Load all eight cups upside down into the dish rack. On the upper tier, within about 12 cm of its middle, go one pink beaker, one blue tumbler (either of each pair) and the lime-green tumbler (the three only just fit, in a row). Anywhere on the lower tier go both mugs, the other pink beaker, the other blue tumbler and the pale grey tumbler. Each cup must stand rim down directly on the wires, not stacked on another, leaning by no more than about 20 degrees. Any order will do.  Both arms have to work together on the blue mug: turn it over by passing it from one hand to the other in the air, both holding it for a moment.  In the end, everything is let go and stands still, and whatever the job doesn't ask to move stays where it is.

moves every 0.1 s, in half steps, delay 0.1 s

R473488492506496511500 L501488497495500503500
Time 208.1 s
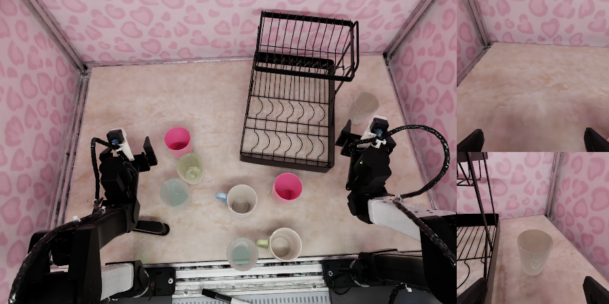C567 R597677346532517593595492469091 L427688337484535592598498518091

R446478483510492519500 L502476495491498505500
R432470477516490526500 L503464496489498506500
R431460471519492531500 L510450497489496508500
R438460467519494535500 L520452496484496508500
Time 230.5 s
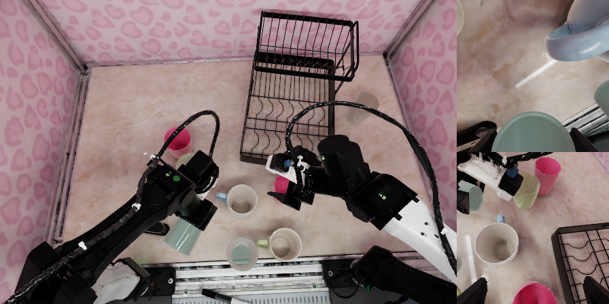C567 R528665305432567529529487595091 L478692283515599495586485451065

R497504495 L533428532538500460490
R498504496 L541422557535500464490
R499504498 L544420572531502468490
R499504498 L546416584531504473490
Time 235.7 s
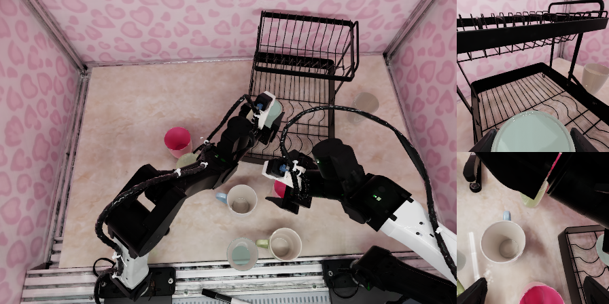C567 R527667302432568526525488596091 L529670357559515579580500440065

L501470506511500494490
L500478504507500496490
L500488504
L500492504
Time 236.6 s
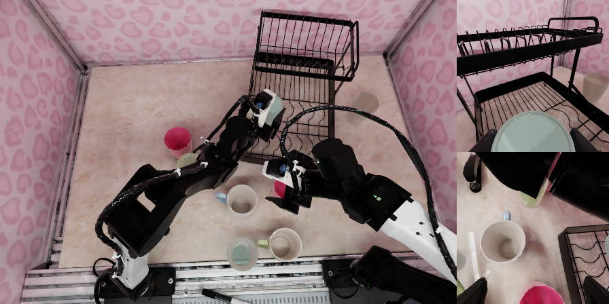C567 R527667302432568526525488596091 L530666358559510580580501440065

hold
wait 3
L513500516
L526498532
L535512540
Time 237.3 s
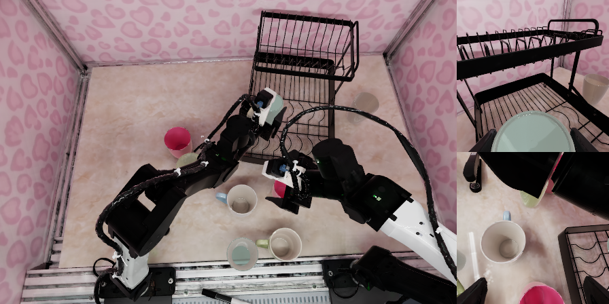C567 R527667302432568526525488596091 L531664360559509580580501440065

L534536539
L522566525493498504490
L511576512493498504490
L504558503495500503490
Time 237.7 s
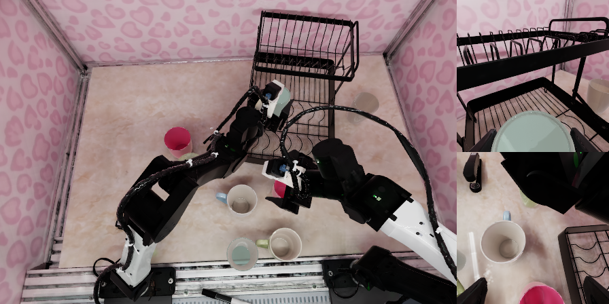C567 R527667302432568526525488596091 L536669365559510580580501440065

L502536499
L501522497
L499520498
L498528496
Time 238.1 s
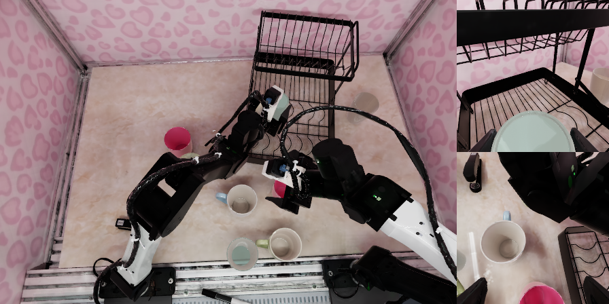C567 R527667302432568526525488596091 L536675366559511580580501440065

L498532496
L497530495
L496526493
L496528493
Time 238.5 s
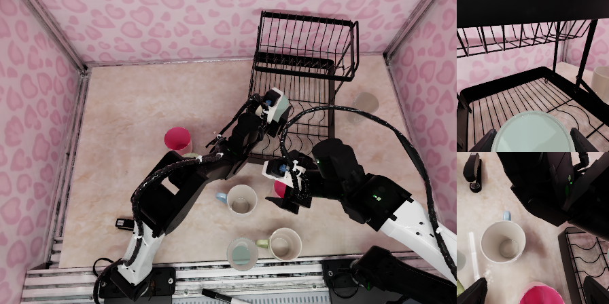C567 R527667302432568526525488596091 L536677366559511580580501440065

L496530493
L496532493
L495532491
L495526491
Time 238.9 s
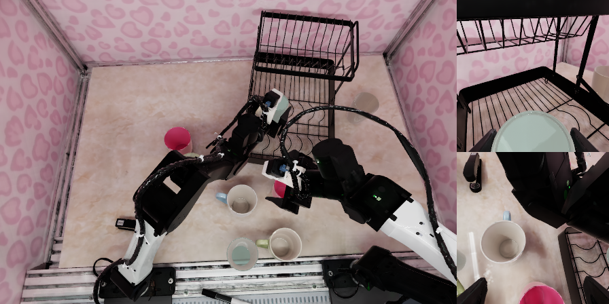C567 R527667302432568526525488596091 L536679366559510580580501440065

L495522491
L495522491
L495524491
L496522493
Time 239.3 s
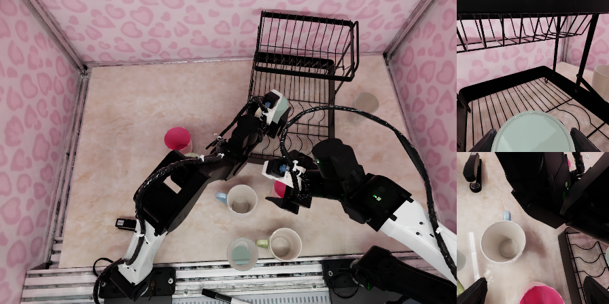C567 R527667302432568526525488596091 L536680366559510580580501440065

L498514496
L499504498
hold
hold
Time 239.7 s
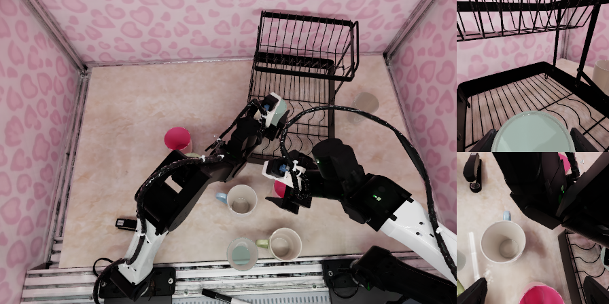C567 R527667302432568526525488596091 L536682365559511580580501440065

hold
L500498500499500498515
L500498500499500498515
L500498500500500500514
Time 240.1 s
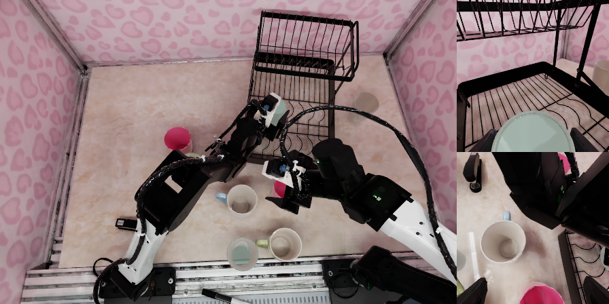C567 R527667302432568526525488596091 L536681365559510580580501440078

hold
L500504500
L500504500
R498508501500496496500 L493488490
R496514502500490496500 L487474480
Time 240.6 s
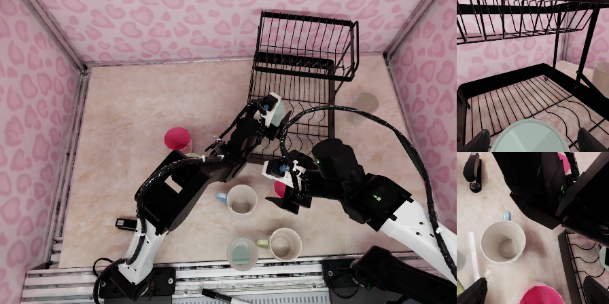C567 R527667302432568526525488596091 L536681365559510580580501441078

R495524498498484492500 L477448469498498501500
R492530497497480490500 L472410463500498496500
R488528495497480490500 L469376462503496485500
R487522493499484494500 L464370462500494475500
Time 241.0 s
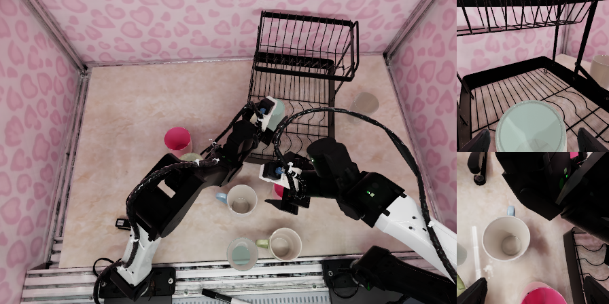C567 R525672301433572520517489598091 L531676360559513580581499441078

R487518493499486494500 L463388463495492473500
R487516493498488496500 L461408460490492472500
R485516492496488497500 L460418458488492468500
R485516492496490497500 L459418456487492466500
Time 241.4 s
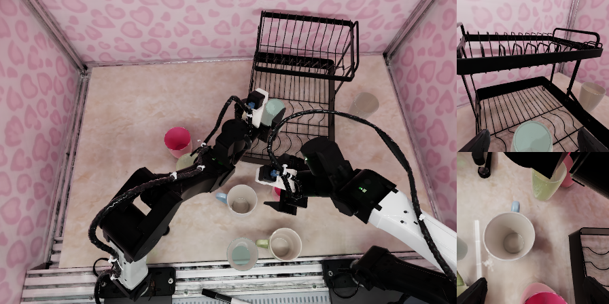C567 R525674301434573517513489599091 L526662355557506582582489444078

R488510495497492499500 L470436468491494473500
R489508497497492499500 L471434466492494472500
R487508498497492499500 L467436459491494471500
R486512496497492499500 L461434448489494467500
